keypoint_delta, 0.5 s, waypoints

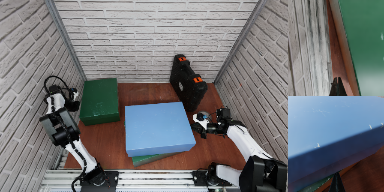R 267 713 354, -85 44 27, 31 1 95, 0. L -447 772 515, 5 93 37, 100 -3 -6, 0. Camera 883, 1 78 63, 100 -1 0

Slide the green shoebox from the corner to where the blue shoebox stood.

R500500500500500500500500500 L534508500524497497526496509
